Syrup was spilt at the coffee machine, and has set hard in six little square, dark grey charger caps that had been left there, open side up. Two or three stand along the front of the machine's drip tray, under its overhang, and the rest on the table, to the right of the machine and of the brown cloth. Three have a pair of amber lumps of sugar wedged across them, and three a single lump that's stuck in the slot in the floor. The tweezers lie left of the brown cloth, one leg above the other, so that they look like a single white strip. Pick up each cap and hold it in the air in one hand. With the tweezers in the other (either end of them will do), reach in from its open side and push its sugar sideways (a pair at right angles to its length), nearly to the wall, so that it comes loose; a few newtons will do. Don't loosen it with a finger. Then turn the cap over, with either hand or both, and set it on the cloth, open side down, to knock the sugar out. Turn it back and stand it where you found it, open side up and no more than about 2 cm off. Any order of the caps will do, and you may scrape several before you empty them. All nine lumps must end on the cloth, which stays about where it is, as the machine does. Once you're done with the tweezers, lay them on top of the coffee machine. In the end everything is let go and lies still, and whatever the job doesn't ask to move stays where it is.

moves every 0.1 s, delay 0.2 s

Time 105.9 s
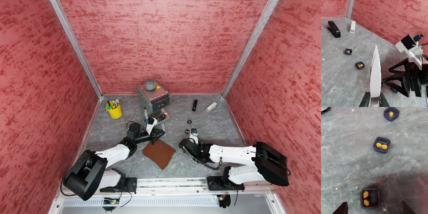C550 R549697343501570572600501498053 L508670347590520539543465417008

R490500533501439502500
R482496533503433505500
R478494531505430506500
R477491530507430507500
R475482527510437509500
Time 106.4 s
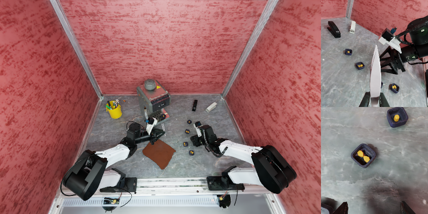C550 R563705357475578557591498542053 L508670347590520539543465417008

R478482520509444509500
R481486505506456508500
R485490498504467508500
R487491491502478507500
R488491491501485507500
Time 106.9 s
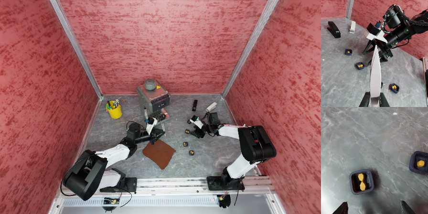C550 R562705370447576538556499583053 L508670347590520539543465417008

R490489495501490507500
R491488498501492507500
R491488500501494507500
R492489500501495507500
R493491500501496506500
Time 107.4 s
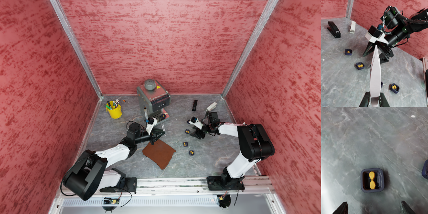C550 R560705367441575529543499590053 L508670347590520539543465417008

R495494498500497505500
R496496499500498504500
R497497499
hold
hold
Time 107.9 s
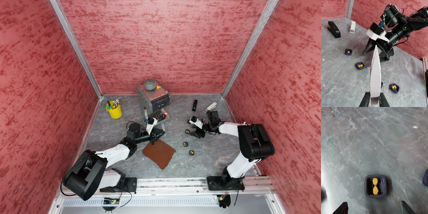C550 R559703367436571527540500592053 L508670347590520539543465417008

hold
hold
R498505507502500499500
R495509514504501499500
R492515515503501500500
R490517514503501500500
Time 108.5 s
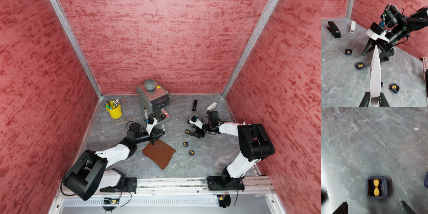C550 R558703368435571527539501592054 L508670347590520539543465417008

R490516508501500499500
R492515503500500499500
R495509502
R498505502
R499503502
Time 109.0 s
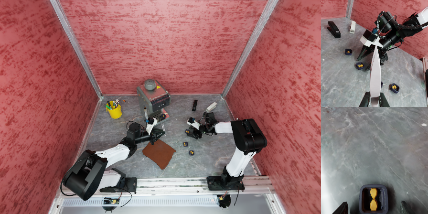C550 R555710369434570526538502593054 L508670347590520539543465417008

R500503501
R500503500
R500503500
R500504500
R501504499
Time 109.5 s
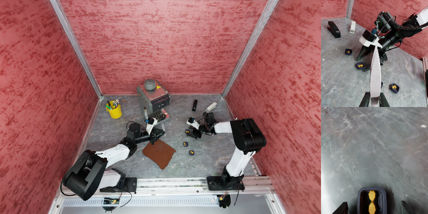C550 R555710370434570526538501593054 L508670347590520539543465417008

R501503499
R501503498
R501503497
R500502497
R500501498
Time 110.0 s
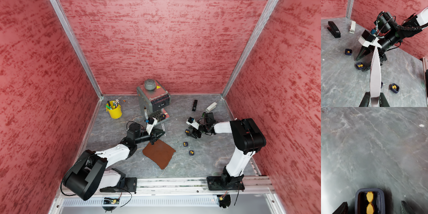C550 R555710370435571527539500592054 L508670347590520539543465417008

hold
hold
R500500500500499500467
R500500500500499500467
R500500500500499500482
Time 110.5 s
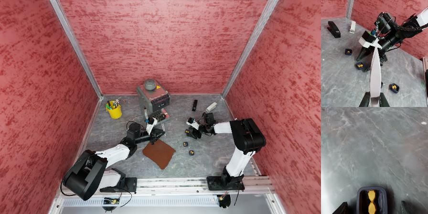C550 R555711370435571527539501592046 L508670347590520539543465417008

R500499500500499500492
R500499501500500500492
R500499500500500500492
R500490500
R500482500
R492467497500501501490
R484454494501503503490
R465450485500509507490
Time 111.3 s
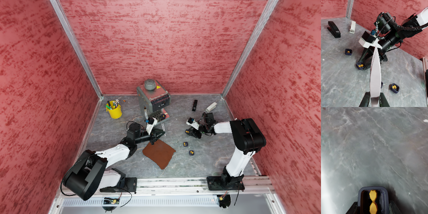C550 R555710369435572525539503592030 L508670347590520539543465417008

R451454477497514510490
R443464468493519512490 L502501492
R443469469491523513490 L504502485499500501492
R453470480493524513490 L510504484
R461469490495524513490 L516502487500501501492
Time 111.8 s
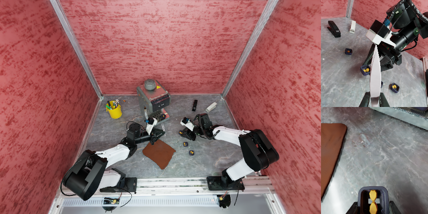C550 R540696359432568526541507591030 L508670347590520539543465417008

R475474500498521511490 L515505498
R484478505500518509490 L512505507
R494483508501514506490 L508501509
R498485509503510505490 L507492506503499498492
R500486509504507504490 L506485504504500497492
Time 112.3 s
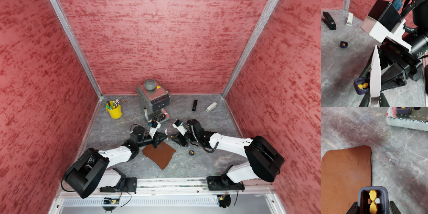C550 R523690348431565531556520580030 L512675343589525537544464418008

R499486508504505504490 L506485503504501497492
R499486507505503504490 L505486503503501497492
R498485506505503504490 L505486502503501497492
R498487505505502504490 L504489502503501498492
R499491503503501503490 L503493500
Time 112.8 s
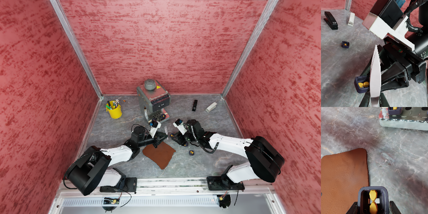C550 R524689349433565535561521576030 L513675344589524538545464418008

R500497502 L501497500
L501498499
hold
hold
R500502499
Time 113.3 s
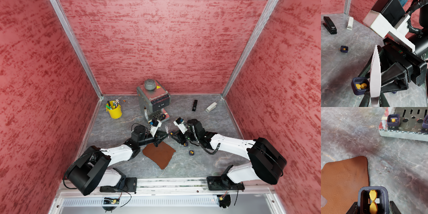C550 R523686350431561539561521576030 L514673345590522538544465417008

R500502499
hold
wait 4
L501497504
L502492508
L506492513
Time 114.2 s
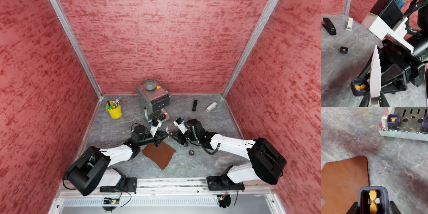C550 R523686350431561539561521576030 L514672345590522538544465417008

L508496516
L511505516
L512513517497500502492
L511516513498500502492
L509516512
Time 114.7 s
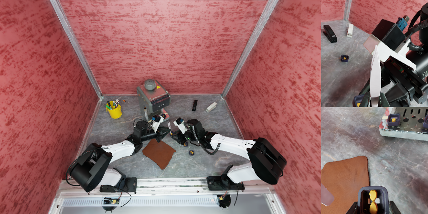C550 R523686350431561538561521577030 L517667349590520539543466416008

L508514507
L507514505
L506514502
L504514501
L501515500
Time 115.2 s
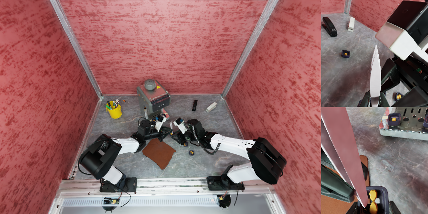C550 R523687350431561538561521577030 L520674353590523537544464417008

L499516499
L497517498
L497516498
L497514498
L497512498
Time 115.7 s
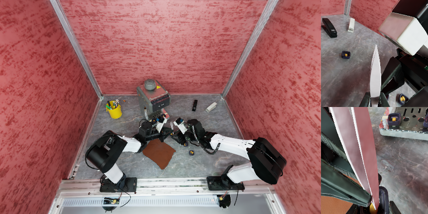C550 R523687350431561538561521577030 L522677354590521538543466417008

L497511497
L496512497
L496513497
L497511497
L498509498
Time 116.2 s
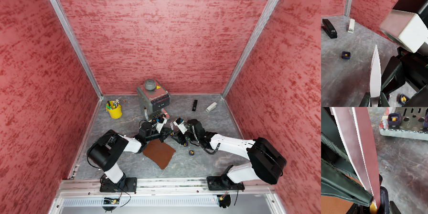C550 R523687350431561538561521577030 L522678354590520538543467416008

L499505498
L499505499
L499505499
L499505499
L499505499
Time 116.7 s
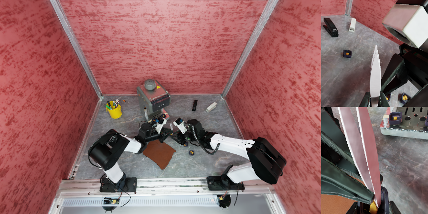C550 R523687350431562537560522577030 L521679354590520539544467417008

R501498501 L499504499
R500498501 L499504499
R500498501 L499504499
R500498501 L499504499
R500498501 L500503499
R500498501 L500503499
R500498501 L500503499
R500498501 L499503499
R500498501 L499503499
R500497501 L499503499
R500497502 L500502499
R500497502 L500502499
R500497502
R499497502
R499497502
R499497502 L500503500
R499497502 L500504501
R499497502 L500505501
R499497502 L500505501
R499497502 L500505501
R499497502 L499505501
R499496502 L499505501
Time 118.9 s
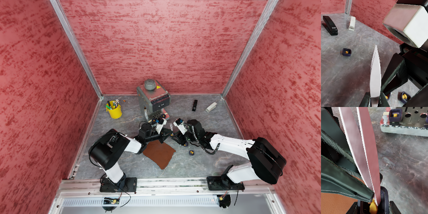C550 R523688349431563537560522577030 L521680353590521539544466417008

R499497501 L499505500
R499497501 L500504500
R499497501 L499504500
R498496501 L499504500
R499497501 L499504500
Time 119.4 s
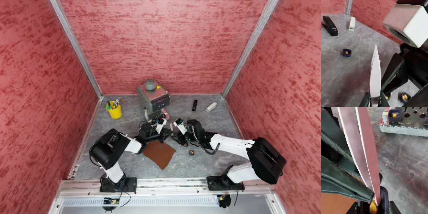C550 R523688349431563537561521576030 L521680353590520539543466417008

R499497501 L500504499
R499497501 L500503500
R499497501 L499503499
R499497501 L499503500
R499497501 L499502500
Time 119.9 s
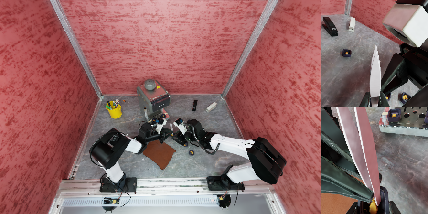C550 R523688350432563537561521576030 L521680354590520539543466416008

R499497501 L500502499
R499497501 L500502499
R499497501 L500502499
R499497501 L499502500
R499497501 L499502499
R499497501 L499502499
R500497502501501501490 L500501499
R502497504 L500500499
R504497507501502501490 L500499500
R507498509501503500490 L500498500
R508498511501505500490
R510498513502506500490 L501498500
R510498513502506499490 L501497500
R511499513502506499490 L500498500
R511499513502506498490 L500498500
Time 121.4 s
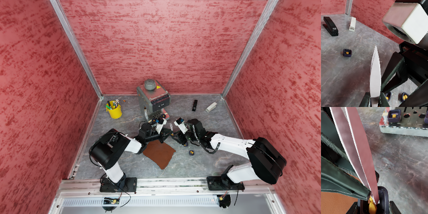C550 R524687350430562536560524576030 L521680354590521539544466417008

R510500512502506498490
R510500512502507498490
R510500512502507497490
R510501512502506497490
R509501511502506497490
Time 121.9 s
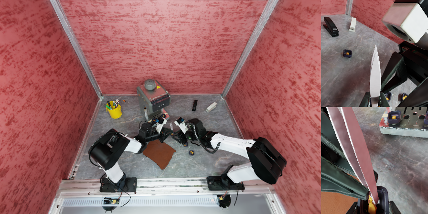C550 R524687350429561536560524576030 L521679354590521539544466417008

R506500507502504498490
R505500506502504498490
R504500506502503498490
R504500505501503498490 L500501498
R504501504501503498490 L500502498
